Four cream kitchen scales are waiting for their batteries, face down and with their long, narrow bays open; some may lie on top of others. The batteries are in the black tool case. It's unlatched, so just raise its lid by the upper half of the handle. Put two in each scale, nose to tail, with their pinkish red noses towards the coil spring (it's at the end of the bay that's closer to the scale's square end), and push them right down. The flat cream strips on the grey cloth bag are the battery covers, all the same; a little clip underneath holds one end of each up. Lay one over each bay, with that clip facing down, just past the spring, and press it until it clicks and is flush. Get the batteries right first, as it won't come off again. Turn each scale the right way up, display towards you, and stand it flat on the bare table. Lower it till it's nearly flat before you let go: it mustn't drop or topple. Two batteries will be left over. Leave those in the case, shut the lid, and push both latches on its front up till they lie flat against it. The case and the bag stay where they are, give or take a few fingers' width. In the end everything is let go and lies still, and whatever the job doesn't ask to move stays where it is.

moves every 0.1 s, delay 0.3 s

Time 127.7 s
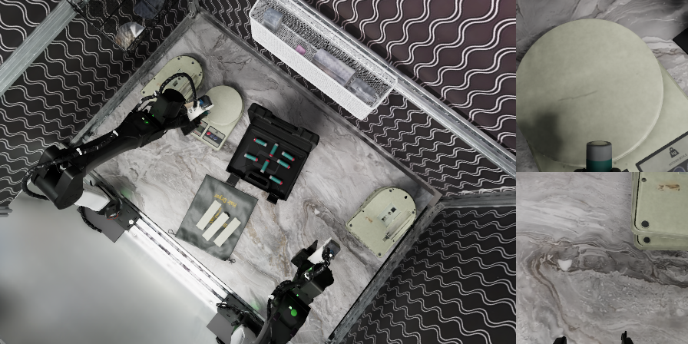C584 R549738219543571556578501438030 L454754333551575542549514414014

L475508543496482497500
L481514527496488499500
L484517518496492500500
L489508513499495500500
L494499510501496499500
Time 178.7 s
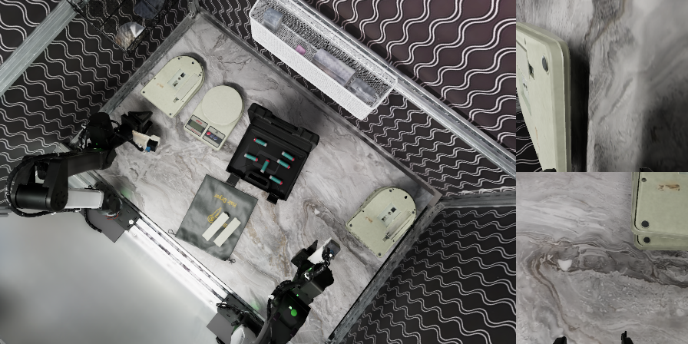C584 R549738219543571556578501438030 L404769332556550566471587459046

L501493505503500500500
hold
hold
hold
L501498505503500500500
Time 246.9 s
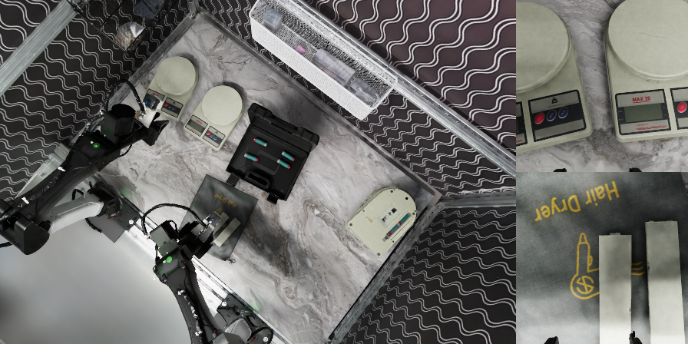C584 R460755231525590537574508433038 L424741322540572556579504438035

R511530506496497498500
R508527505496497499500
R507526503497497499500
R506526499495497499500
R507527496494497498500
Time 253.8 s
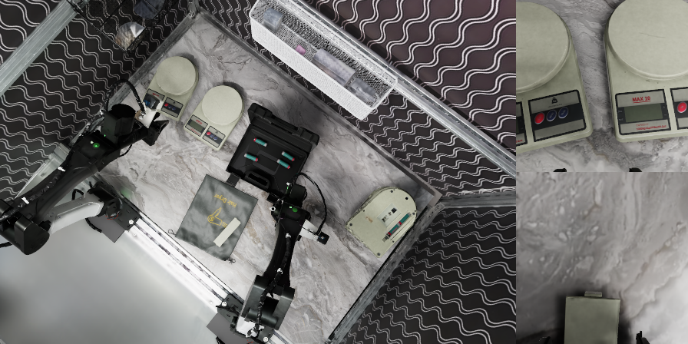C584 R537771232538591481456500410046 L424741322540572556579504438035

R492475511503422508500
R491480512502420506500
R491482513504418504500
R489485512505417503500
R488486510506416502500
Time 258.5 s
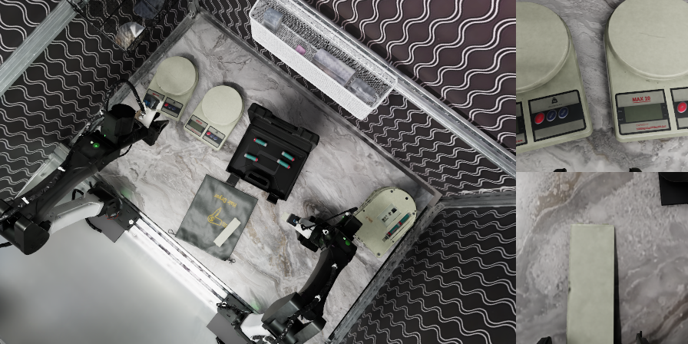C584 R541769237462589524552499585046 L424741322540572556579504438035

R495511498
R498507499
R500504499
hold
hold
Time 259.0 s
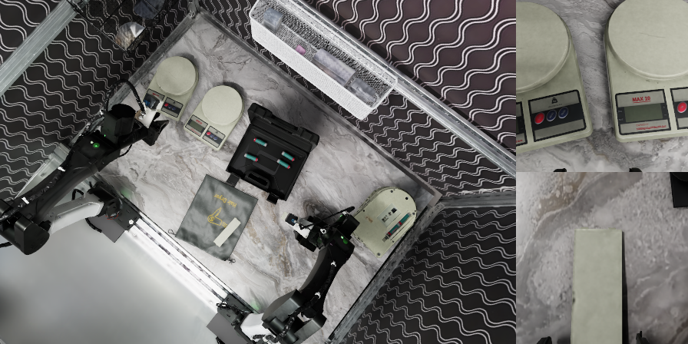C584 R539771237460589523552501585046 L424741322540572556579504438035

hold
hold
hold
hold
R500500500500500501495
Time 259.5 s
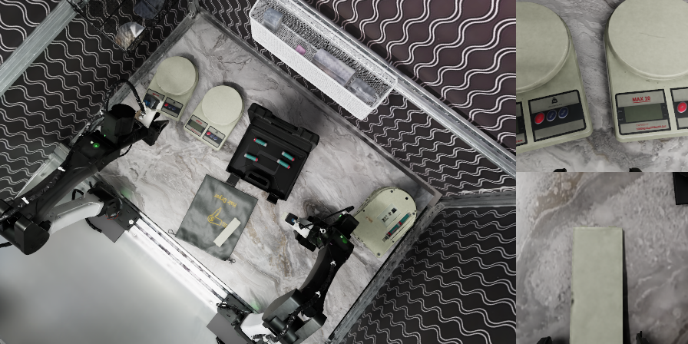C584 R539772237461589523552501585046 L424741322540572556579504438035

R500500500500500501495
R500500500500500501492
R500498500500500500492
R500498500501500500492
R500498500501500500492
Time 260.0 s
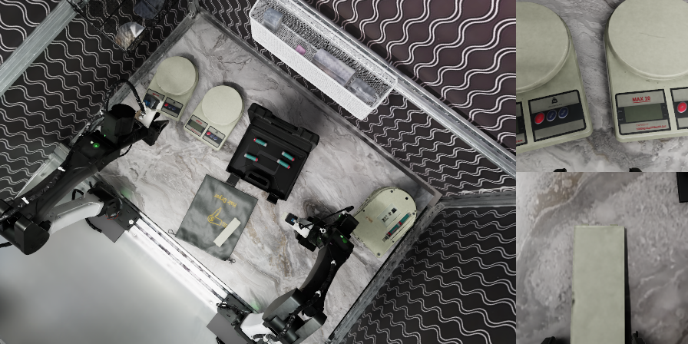C584 R539773236461589522552502585041 L424741322540572556579504438035

R500498500500500500492
R500498500500500500492
R500498500501500500492
R500498500501500500495
R500498500500500500495
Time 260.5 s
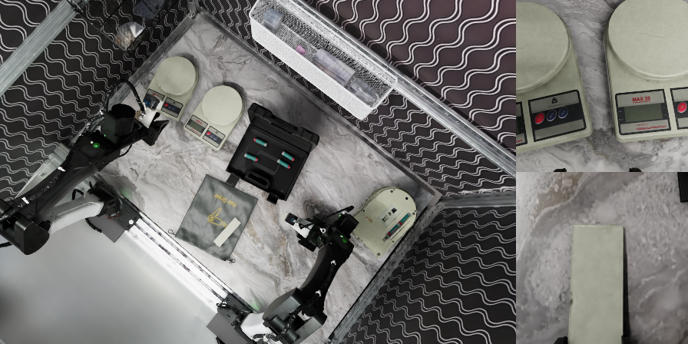C584 R539773236461589522552502585028 L424741322540572556579504438035

R493486494498501503506
R486475487495502505500
R492456489495505506500
R501439497497509504500
R524428510503517498500
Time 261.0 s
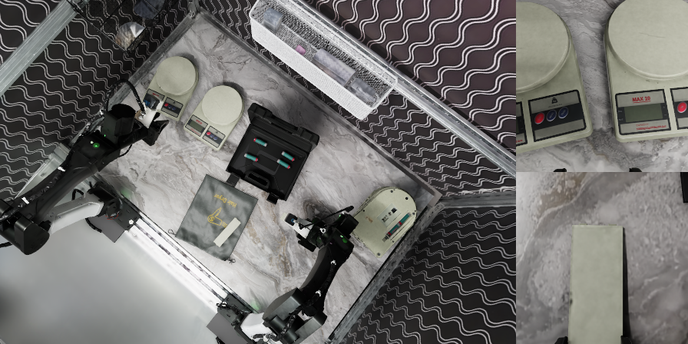C584 R539773236460589522552503585028 L424741322540572556579504438035

R539425516507525495500
R557439512508537494500
R570452509509546495500
R578470503507555498500
R586479502507560499500
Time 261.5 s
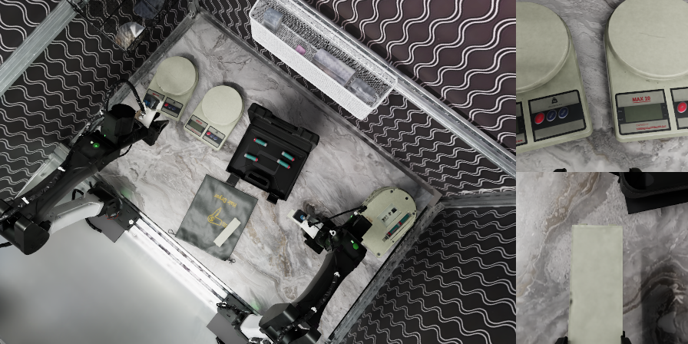C584 R545752238464589527565503576028 L424741322540572556579504438035

R589483501507564498500
R592486500506566498500
R592490498506566498500
R593492497505566498500
R591494499506561497500
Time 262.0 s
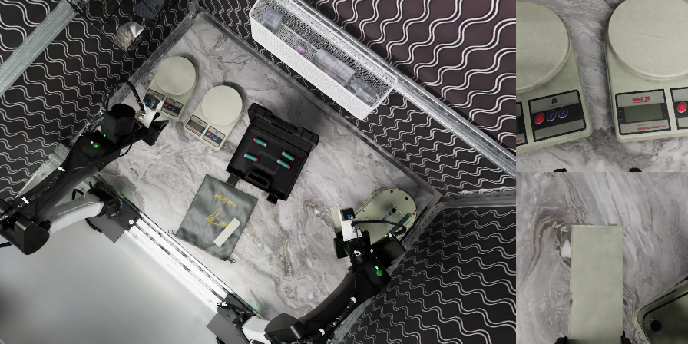C584 R571745234490589545598502519028 L424741322540572556579504438035

R589494501507557496500
R578498502507545494500
R568502502506536493500
R553507500504525494500
R543508499503518494500
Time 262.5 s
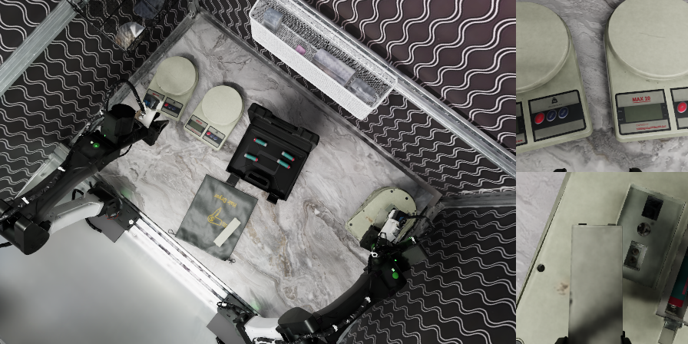C584 R598745232521589541587503450028 L424741322540572556579504438035

R532502499503511494500
R525495500503508493500
R523490502504505492500
R522488503504504491500
R521488503504504491500
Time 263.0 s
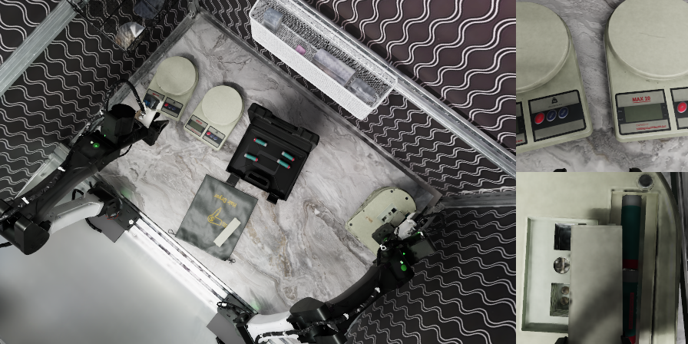C584 R608752231528589535572504431028 L424741322540572556579504438035

R521488503503503492500
R518490502503503493500
R514493501502502495500
R507498500501501497500
R502501501
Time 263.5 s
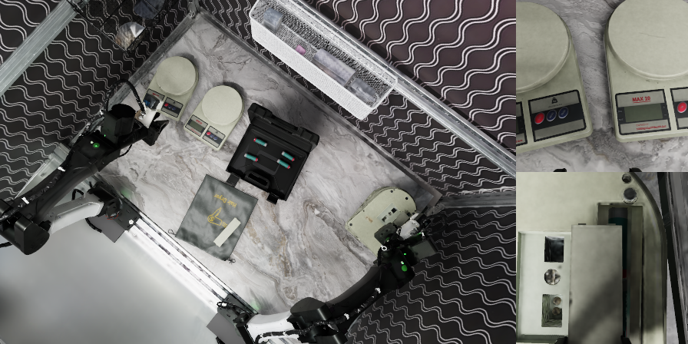C584 R611750232533587536570503429028 L424741322540572556579504438035

R500502501
R498503501
R498503500
R498503500
R498503500
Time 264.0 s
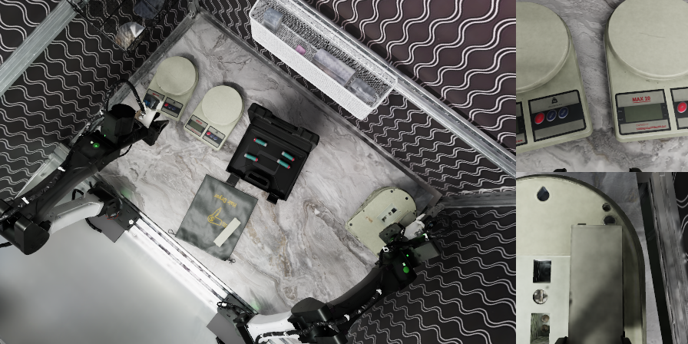C584 R614749232537585537569501428028 L424741322540572556579504438035

R498503500
R498502500
R498502500
R498502500
R503507501
R507511503
R506515502
R504512501500500500500
R502501501
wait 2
R500498499
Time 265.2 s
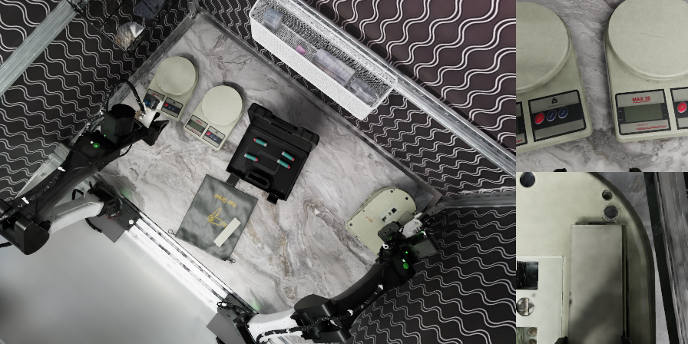C584 R615754232535586536569502428028 L424741322540572556579504438035

R499498499
R499498499
R499498499
R499498499
R499498499
R499498499
R499498499
hold
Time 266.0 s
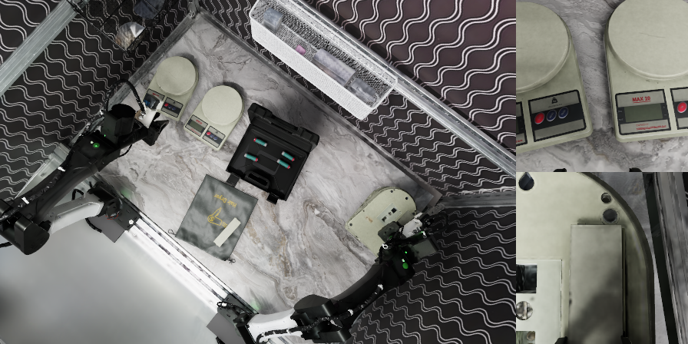C584 R615755232536586536569502428028 L424741322540572556579504438035

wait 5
R499497498
R500496498
R500496498
R500496498
R500496498
R500496498
R500496498
R500496499
R500496500
R500496501
R501496501
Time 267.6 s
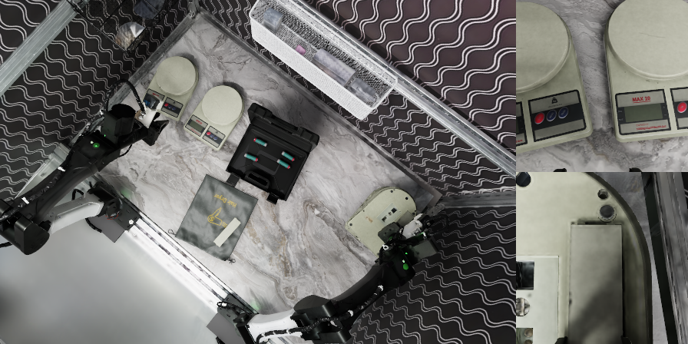C584 R615755232535586536569502427028 L424741322540572556579504438035

R501496501
R501497501
R501497501
R501497501
R501498501
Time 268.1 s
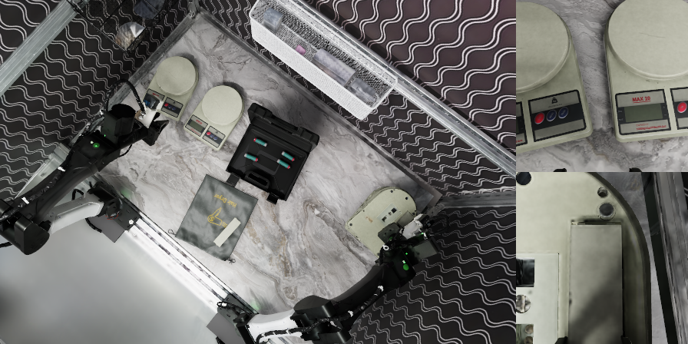C584 R615754231535587536569502427028 L424741322540572556579504438035

R501498501
R501498501
R501498501
R501498501
R501498501
R501498501
R501498501
R502497502
R502497502
R502498502
R501501502
R501503501
R501503501
R501503501
R500504501
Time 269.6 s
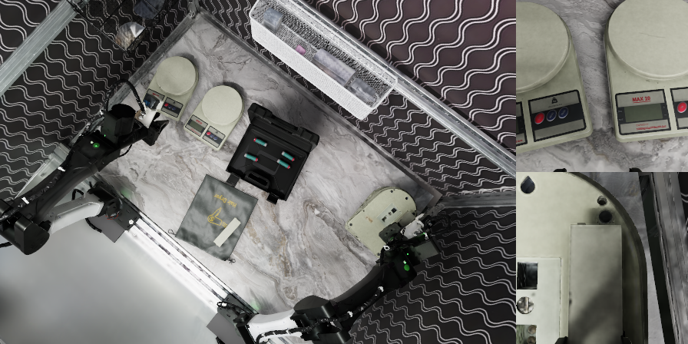C584 R615753232536586536569502427028 L424741322540572556579504438035

R501504501
R501504501
R501504500
R501504500
R501504500
R501504501
R501504501
R501504501
R501503500
R501503500
R501503500
R500505501
R499507501
R499507500
R499507499
R498508498
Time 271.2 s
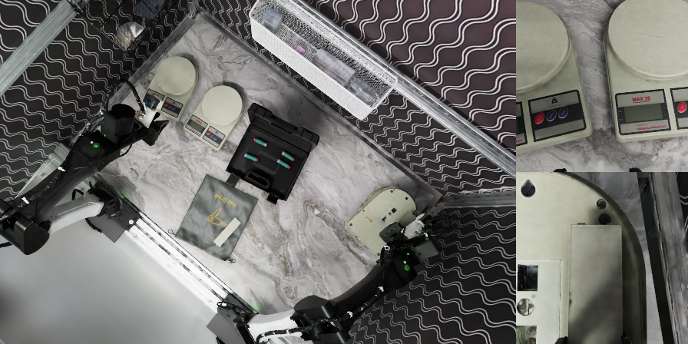C584 R616752232536586536569502427028 L424741322540572556579504438035

R497509498
R497509498
R497509498
R496509498
R496508498
R497506499
R499502499
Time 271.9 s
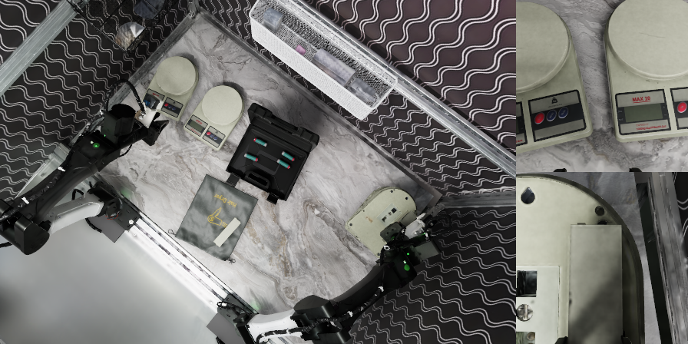C584 R616752232537585537569501427028 L424741322540572556579504438035

hold
hold
R500499500499499500514
R500499500499499500512
R500499500500500500507
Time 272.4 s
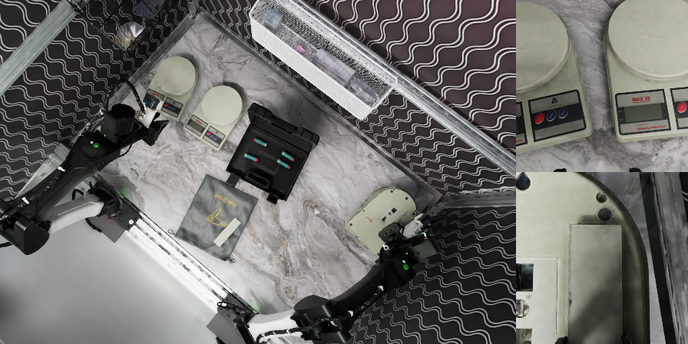C584 R616754232536586536569502427028 L424741322540572556579504438035

hold
R500498500
R500498501
R500490500
R500481500
R500482500
R500487500
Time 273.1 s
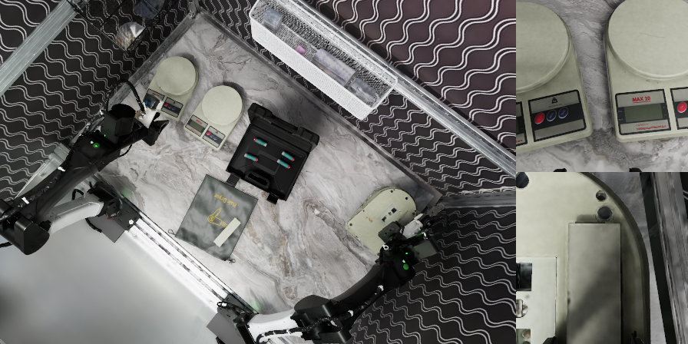C584 R615755232536586536569502427040 L424741322540572556579504438035

R498497499
R497499499
R499498500
R500497500
R500497500
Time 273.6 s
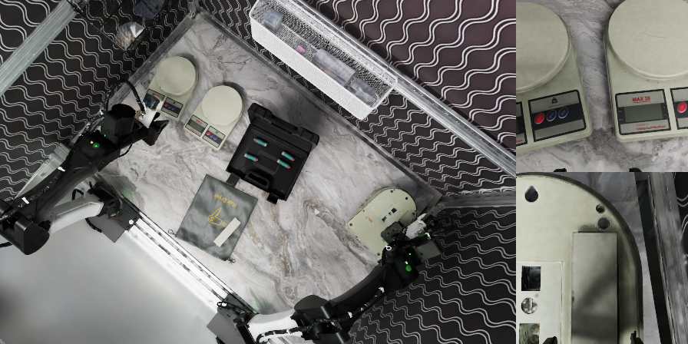C584 R616751232536586536569502427040 L424741322540572556579504438035

R500497500
hold
hold
R498500500499499501500
R497502500498499503500
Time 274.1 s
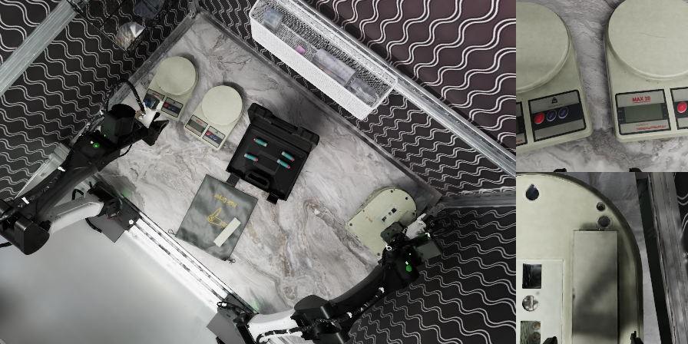C584 R616750232536586536569502427040 L424741322540572556579504438035

R502500504499499502495
R507501508500499500495
R507503508500499500492
R505504507500499500492
R504502506500499499492
R504500506501499498492
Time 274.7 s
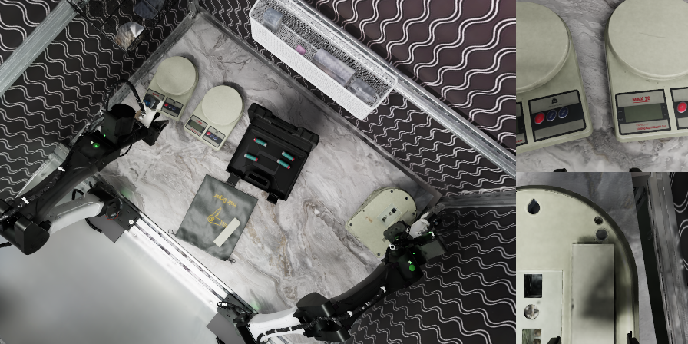C584 R618749233536586536569502427034 L424741322540572556579504438035

R502504505501499499492
R502510505501499499492
R502514505501499499492
R501519504500499499492
R498522502499499501494
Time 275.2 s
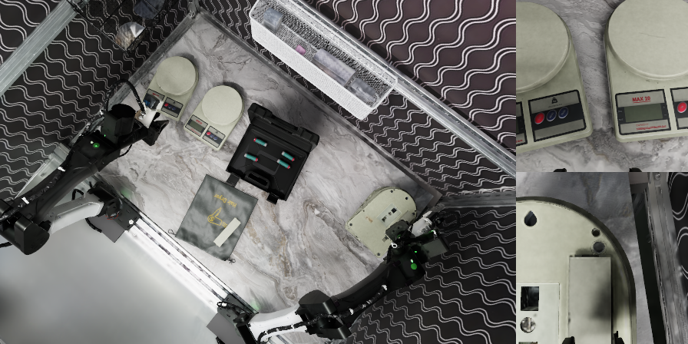C584 R619749234537585537569501427019 L424741322540572556579504438035

R496521502499499501495
R497513502500499500495
R497511502500499501495
R496508501
R496507500
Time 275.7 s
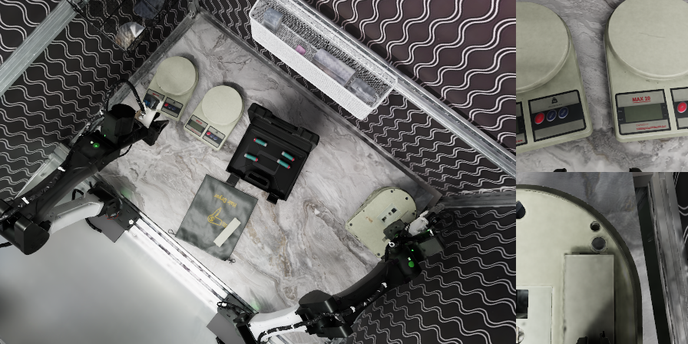C584 R619753234536586536569502427006 L424741322540572556579504438035

R496506500
R496506500
R496507500499499501506
R496506500
R496506500
R496506500
R496506500
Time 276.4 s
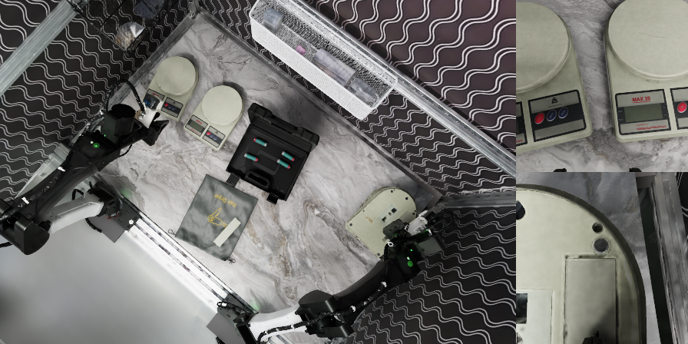C584 R619755234537585537569502428000 L424741322540572556579504438035

R496506500
R496506500
R497505500
R497505500
R497505500
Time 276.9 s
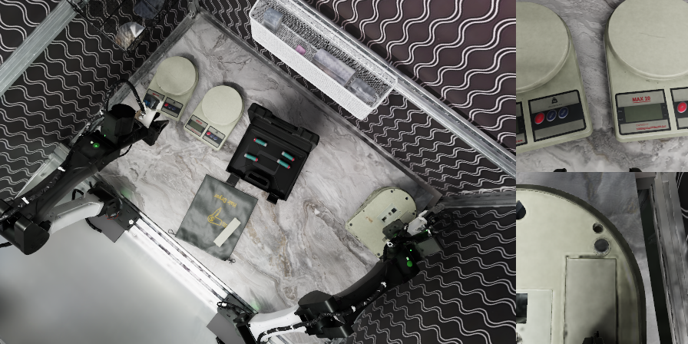C584 R619755234537585537569501428000 L424741322540572556579504438035

R497505499
R497505500
R497505499
R497505499
R497505500
R497505499
R497505499
R497504500
R498504500
R498504500
R498504500
R498504500
R498504500
R498504500
R498504500
R498496500500500500500
R499488500501500498500
R507470504502497490500
R514453507503495482500
R508443504499487473500
R503432501496481465500
R492429496492473458500
R489426494490468451500
R488426493489464446514
R489426494489462443507
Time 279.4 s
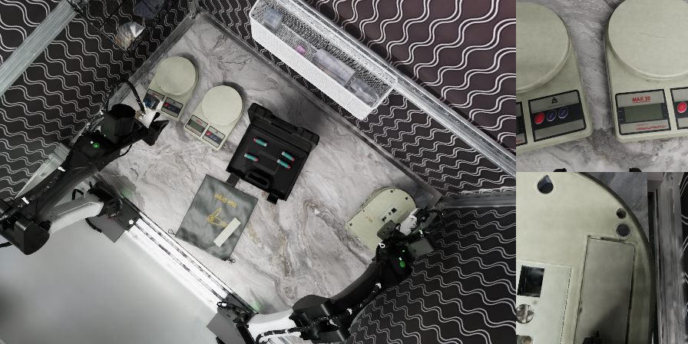C584 R616754234540584536577491436000 L424741322540572556579504438035

R488429494489461442507
R486433494488460442500
R486437494490462445513
R487439495492464447509
R492444496496470452514
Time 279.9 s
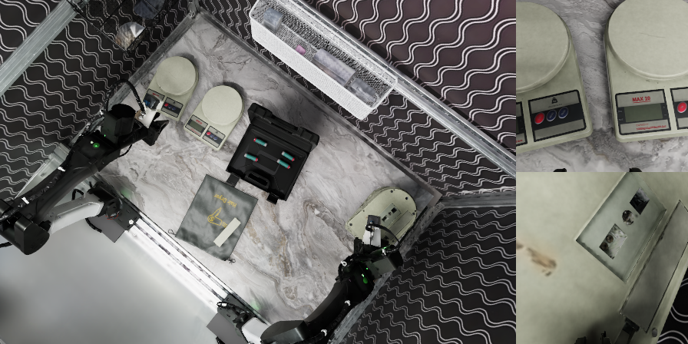C584 R598752225551576541585448490009 L424741322540572556579504438035

R495450496498475457510
R502456497502483463511
R506461498505488467506
R512463503509492471500
R517463505512495473500
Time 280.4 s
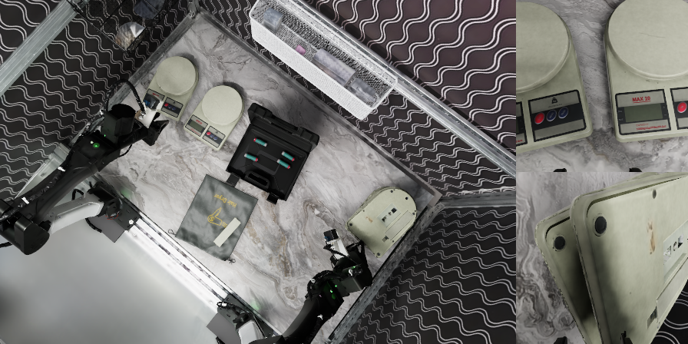C584 R584753221555565552559426531029 L424741322540572556579504438035

R521467508513497477500
R521477508512499481500
R519483506510500485500
R518483505509500488500
R518473506510500487500
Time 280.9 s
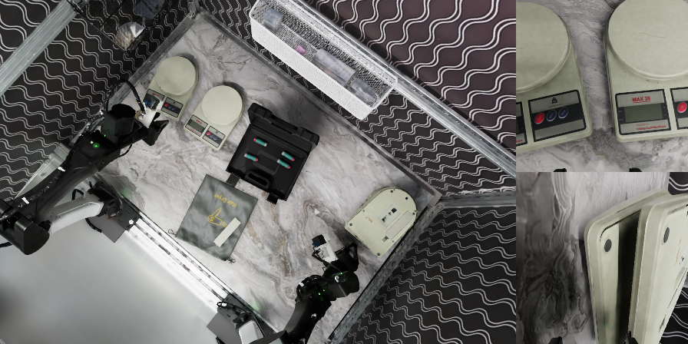C584 R580758219559557557542418539034 L424741322540572556579504438035

R519465506510500487500
R519461506510501486500
R519461505510501487500
R518462505509501488500
R518463504509501488500
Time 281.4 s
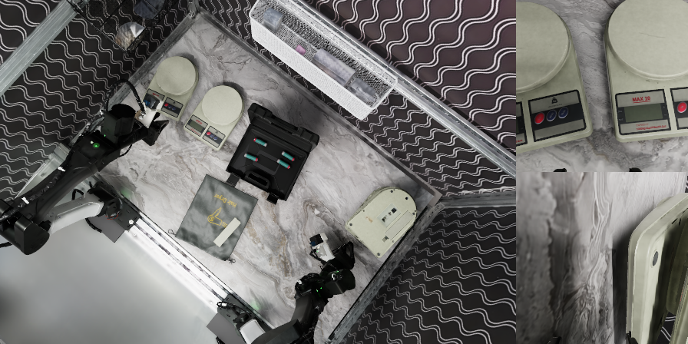C584 R579766219558557558542418539034 L424741322540572556579504438035

R516465504508501489500
R514468504507501490500
R511473505506500492500
R508479505505500494500
R506488503503500497500
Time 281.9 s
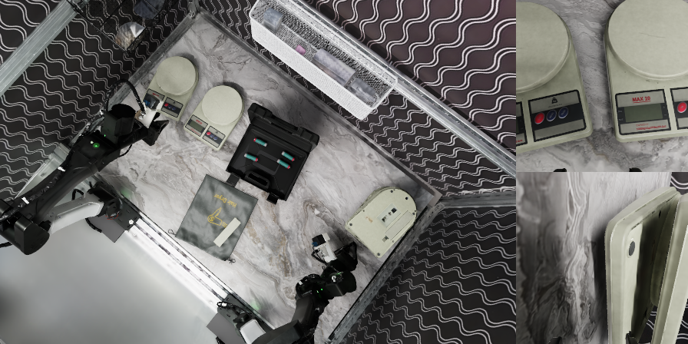C584 R581762219561552559538415536034 L424741322540572556579504438035

R502496501
hold
hold
hold
hold
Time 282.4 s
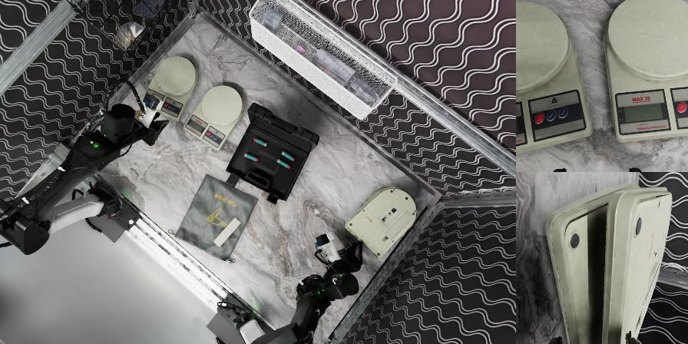C584 R584756220564545562532410531034 L424741322540572556579504438035

hold
hold
hold
hold
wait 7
R505498504501500498500
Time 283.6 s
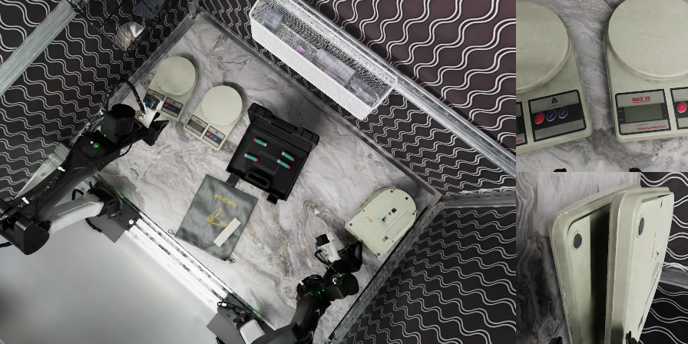C584 R584756220564545562532411531034 L424741322541572556579504438035

R510496508502501497500
R514496512503501497500
R515500514503501497500
R514506512502501498500
R513508513502501498500
R512508514
R511508516
R506507512
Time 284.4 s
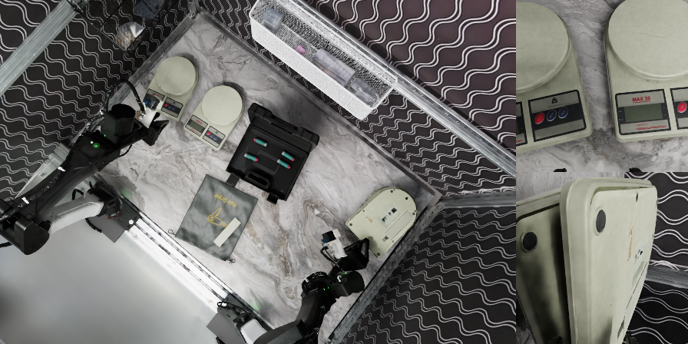C584 R589754223566541563530409528034 L424741322541572556579504438035

R503506509
R501505506
R501505506
R501505506500499499466
R501505505500499499466
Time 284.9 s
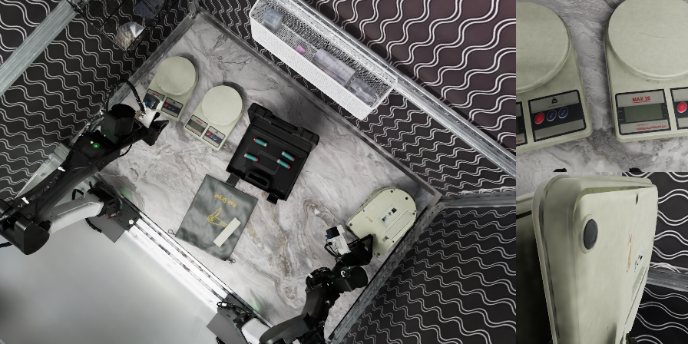C584 R592755226567540563529408527034 L424741322541572556579504438035

R501502505501499498480
R498507503499499501480
R497509501498500502481
R496509500498500503490
R496509500498499503490
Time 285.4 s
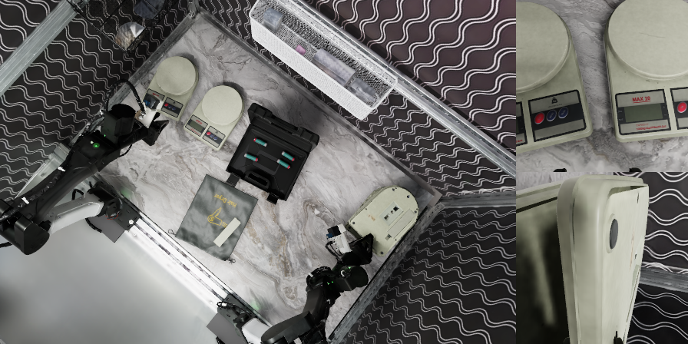C584 R593754227568536564526407525020 L424741322541572556579504438035

R496509500498499503490
R496509500498499503490
R496509500498499503490
R496509499498499503490
R497509499498499503490
R497509500498499503490
R497509500498499503490
R497508499498499503490
R497508499
R497507499
R497506499
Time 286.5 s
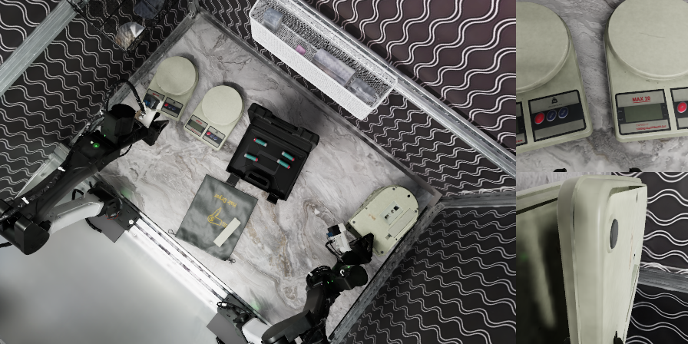C584 R593754227568536564526407525019 L424741322541572556579504438035

R497506499
R497506499
R497506499
R497506499
R497506500
R497506499
R497506500
R497506499
R497506499
R496503499498500504490
R494501498497500506490
R495489499498500505490
R496479499499500504490
R496471500
R496464500
R496461500501501501490
R496458499502501501490
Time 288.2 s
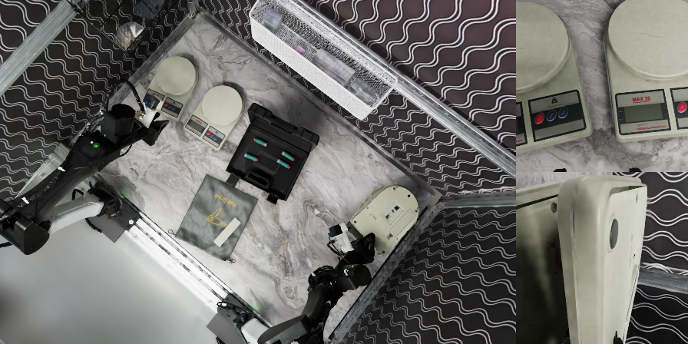C584 R593751228567540563530408527019 L424741322541572556579504438035

R494457497503503504490
R493455495503505507490
R490448493504508511490
R489443491505510514490
R489438488506513515490
